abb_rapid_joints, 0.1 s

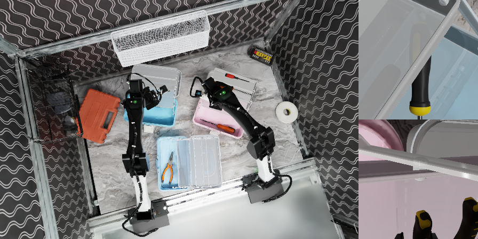R joints 20 130 116 -68 16 -39, 460 -190 91, 20 -23 -95, 82 -50 29, 22. L joints -12 147 139 -57 27 63, 560 116 90, 28 -51 -81, -96 -22 -19, 3. Camera 212 85 1246, 17 -4 -98, -26 -97 0
T_ROB_R: MoveAbsJ [19.7,130.0,115.7,-68.3,16.4,-39.3], vmax, fine, tool0;
T_ROB_R: g_MoveTo 22.1;
T_ROB_L: MoveAbsJ [-11.7,147.1,138.8,-57.3,26.5,63.4], vmax, fine, tool0;
T_ROB_L: g_MoveTo 3.4;

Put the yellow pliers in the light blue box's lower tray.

T_ROB_R: MoveAbsJ [17.7,131.6,119.8,-73.9,7.8,-41.7], vmax, fine, tool0;
T_ROB_R: g_MoveTo 22.4;
T_ROB_L: MoveAbsJ [-11.4,145.6,138.5,-58.7,24.7,67.6], vmax, fine, tool0;
T_ROB_L: g_MoveTo 0.0;
